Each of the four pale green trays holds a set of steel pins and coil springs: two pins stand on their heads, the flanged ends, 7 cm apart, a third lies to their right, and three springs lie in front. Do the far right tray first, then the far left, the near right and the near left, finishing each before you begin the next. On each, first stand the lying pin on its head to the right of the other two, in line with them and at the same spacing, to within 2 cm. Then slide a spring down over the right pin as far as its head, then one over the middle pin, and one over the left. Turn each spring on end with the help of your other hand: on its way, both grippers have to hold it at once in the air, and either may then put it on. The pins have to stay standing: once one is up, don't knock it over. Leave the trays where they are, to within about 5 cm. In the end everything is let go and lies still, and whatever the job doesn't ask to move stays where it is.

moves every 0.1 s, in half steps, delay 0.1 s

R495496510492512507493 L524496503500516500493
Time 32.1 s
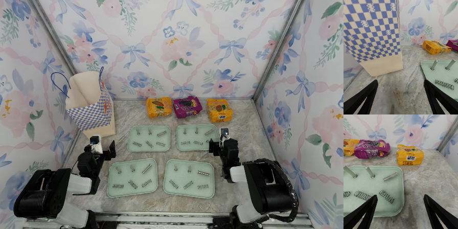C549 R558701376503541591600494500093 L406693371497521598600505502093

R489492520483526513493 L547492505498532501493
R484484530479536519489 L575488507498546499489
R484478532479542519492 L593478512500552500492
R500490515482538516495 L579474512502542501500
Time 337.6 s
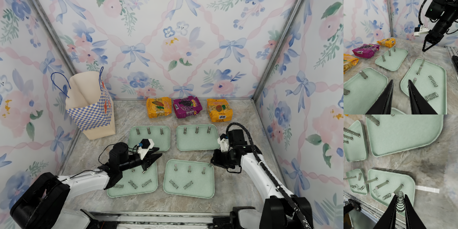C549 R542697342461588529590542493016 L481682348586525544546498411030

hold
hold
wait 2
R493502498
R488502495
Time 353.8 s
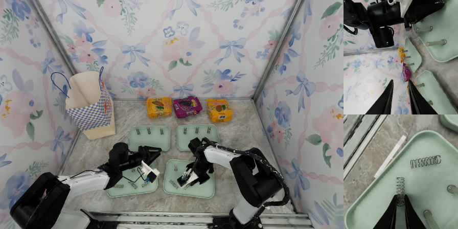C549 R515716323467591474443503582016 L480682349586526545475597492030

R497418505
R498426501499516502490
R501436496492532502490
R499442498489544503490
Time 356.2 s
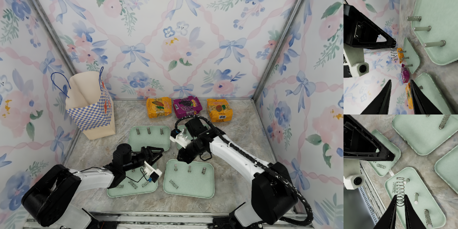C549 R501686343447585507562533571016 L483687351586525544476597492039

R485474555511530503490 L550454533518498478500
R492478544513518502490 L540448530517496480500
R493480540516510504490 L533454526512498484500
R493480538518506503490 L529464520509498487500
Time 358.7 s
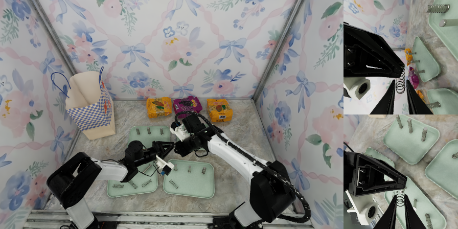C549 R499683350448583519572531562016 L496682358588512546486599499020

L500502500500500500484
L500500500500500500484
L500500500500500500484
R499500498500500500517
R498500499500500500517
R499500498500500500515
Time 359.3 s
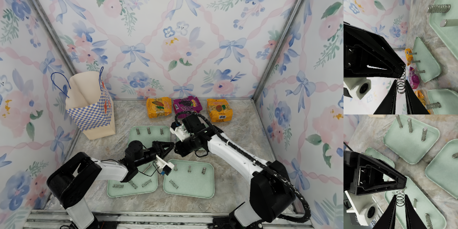C549 R499683350448583519572531562024 L496682358588512546487599499016

hold
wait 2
R501490502 L500500500465496481490
R501480504 L500500500433494464490
R500470513 L500502500403490448490
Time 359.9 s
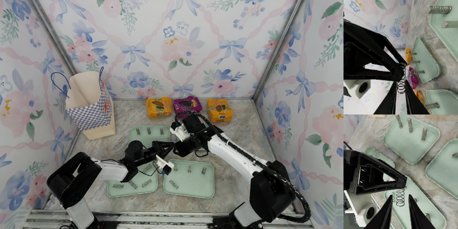C549 R499682350448584518572531562032 L496682358588512546490599492016

R495464518 L500500500388488440490
R492472523 L498498501380486436490
R494484523 L498496501385486438490
R497494518 L500496500410490452490
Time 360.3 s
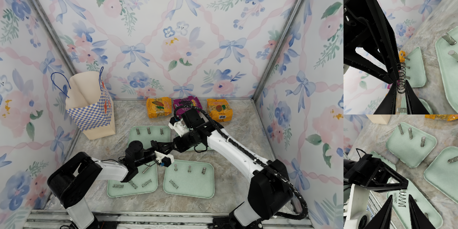C549 R497677353447583519572531562032 L496682357588512546517582445016

R496498516 L500496500417490454490
R496500516 L500496500422492457490
R493498519 L500496500422492457490
R496498516 L500496500442494467490
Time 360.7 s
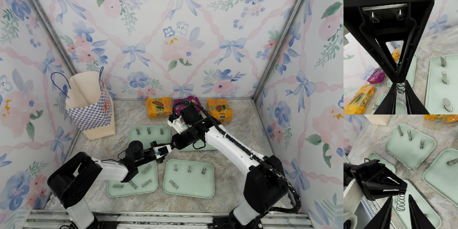C549 R497676356448583518572531562032 L496682357588512546536547419016

R496500514 L498496501430492462490
R494502514 L498496501415490454490
R496502514 L498496501428492461490
R495502512 L498496501452494473490
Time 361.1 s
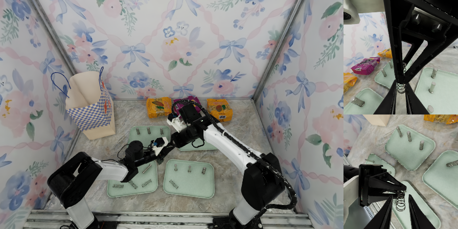C549 R496676357448584518572531562032 L496682357588512546545510411016

R497500511 L498496501475496485490
R498498509 L498496501489498493490
R498498509 L498496501
R500498506 L500496500
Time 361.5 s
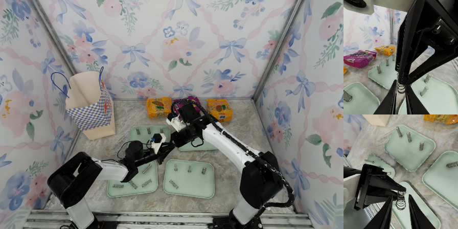C549 R495677358448584518572531562032 L496682357588512546547492412016

R500498506 L500496500
R500500506 L500496500
R499500504 L500496500
hold
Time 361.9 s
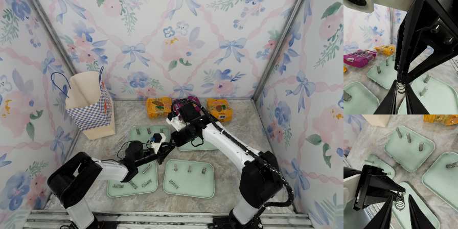C549 R495677359448584518572531562032 L496682357588512546547491412016

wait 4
L500496500
hold
hold
hold
R500500500500500500467
R500500500500500500467
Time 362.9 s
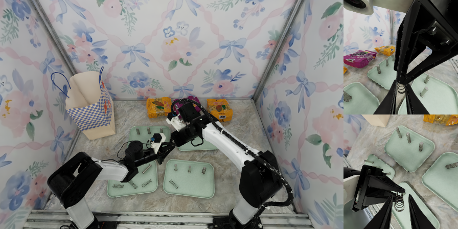C549 R495677359448583518572531562024 L496682357588512546547491412016

R500500500500500500484
R501500502501502498484
R501500502501502498484
L496498499500500500515
R503500503 L493498498500500500515
R503502503 L476500489500500500513
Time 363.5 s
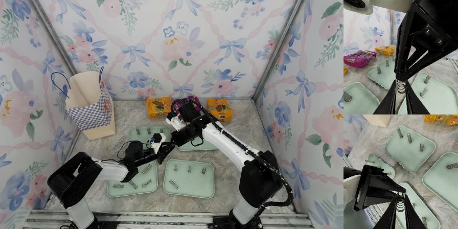C549 R495676359448583518571531562016 L496682357588512546547492412023

L456500480
R520510492494512500490 L435498465498502509500
R539516484486524502490 L423490460501502516500
R563526473484530503490 L435492463500504521500
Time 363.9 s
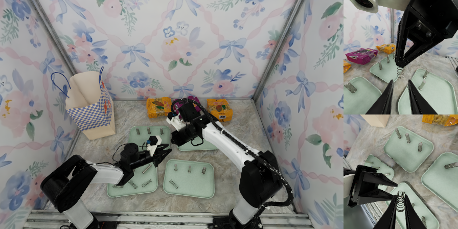C549 R496677359449584519573531561016 L490682354587513547548493413030

R579526466484532503490 L448510466495506525500
R576518467489528503490 L462536470490506528500
R571516466489526505490 L474550476486506523500
R571522464489524505490 L484546480486504517500
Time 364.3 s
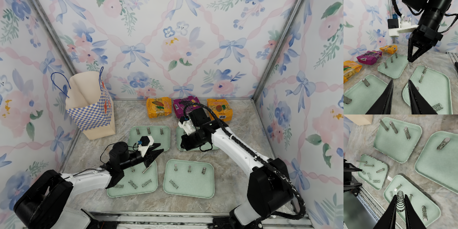C549 R508682355453586520582535545016 L482676351586517547548501412030

R572526462487524506490 L492538486486504510500
R559534461487522506490 L492530488490502507500
R542538465488520508490 L493522490491502505500
R528540467490516507490 L493520492493502504500
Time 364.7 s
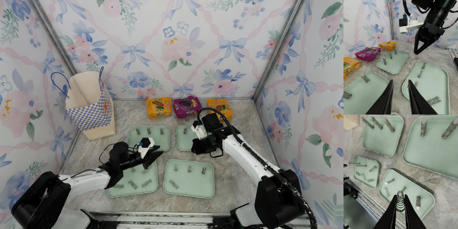C549 R520686351456587522588537531016 L482680350586522546547501412030

R521534473492514509490 L494514493492502502500
R515522479494510508490 L496508495
R504518484494510508490 L497502497
R496518487494510508490
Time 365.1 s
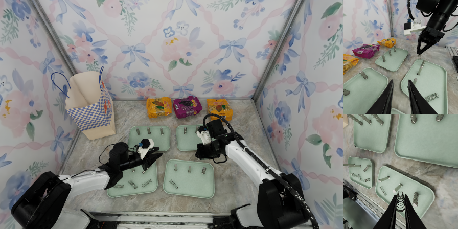C549 R524692348457588521590538523016 L481682349586525544546498411030

R493520485494510508490
R495522485493512506490
R495520485493512506490
R493520485493512504490
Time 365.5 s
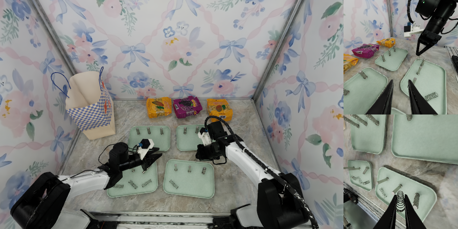C549 R525695348457588522590540516016 L481682348586525544546498411030

R493518485495508504490
R493514485497504503490
R496512487
R498510486
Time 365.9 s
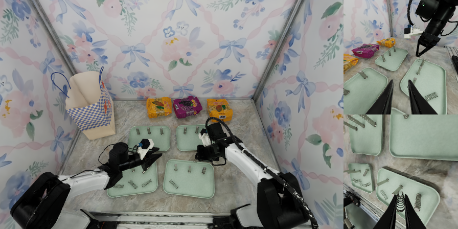C549 R524696348457587522590542512016 L481682348586525544546498411030

R498508486
R497510484
R497510484
R498506486
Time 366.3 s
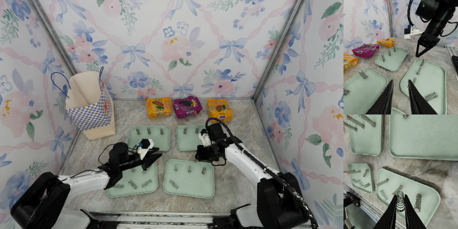C549 R524697348457587522590542511016 L481682348586525544546498411030

R497500490
R499496496
hold
hold
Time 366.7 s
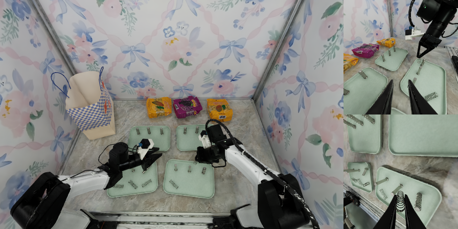C549 R524697346457588522590542511016 L481682348586525544546498411030

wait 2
R494500495
R490500495
R485500492
R486498494
R486498496
